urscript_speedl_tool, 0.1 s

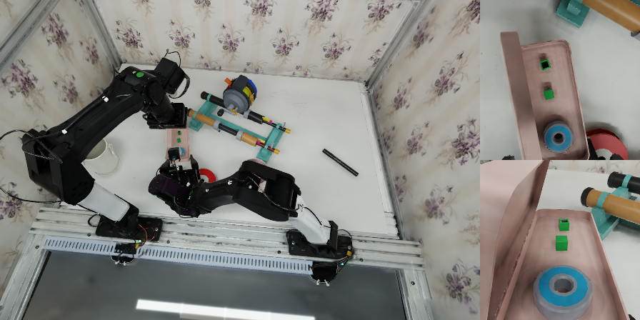R -187 762 433, -17 27 95, 98 0 17, 70. L -193 650 495, 6 96 27, 100 -6 -1, 58. Camera 839, 2 87 50, 100 -2 0

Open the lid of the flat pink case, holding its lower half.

speedl(in_tool([0.019, 0.001, -0.003, -0.03, 0.07, 0.11]), a=5) # right
rq_move(65) # right
speedl(in_tool([0.000, 0.035, 0.004, 1.11, 0.23, 0.15]), a=5) # left
rq_move(109) # left
